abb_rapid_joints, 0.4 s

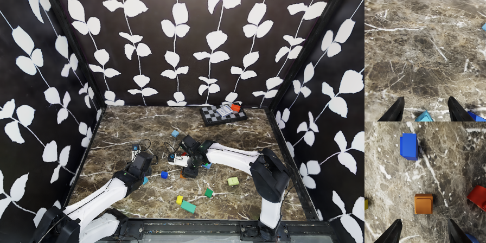R joints 50 109 76 -40 -9 -30, 251 24 69, 6 31 -95, 98 -18 1, 60. L joints -29 61 27 -18 -27 -30, 266 244 99, 69 14 -71, 19 -98 -1, 58. Camera -125 52 898, 64 -1 -77, 0 -100 1
T_ROB_R: MoveAbsJ [50.5,109.0,76.0,-40.4,-8.8,-29.8], vmax, fine, tool0;
T_ROB_R: g_MoveTo 60.1;
T_ROB_L: MoveAbsJ [-28.8,61.0,26.5,-18.2,-27.4,-30.1], vmax, fine, tool0;
T_ROB_L: g_MoveTo 58.0;

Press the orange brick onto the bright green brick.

T_ROB_R: MoveAbsJ [50.3,110.3,75.9,-39.4,-10.0,-30.2], vmax, fine, tool0;
T_ROB_R: g_MoveTo 60.8;
T_ROB_L: MoveAbsJ [-28.7,61.2,26.6,-18.6,-27.7,-30.8], vmax, fine, tool0;
T_ROB_L: g_MoveTo 57.9;
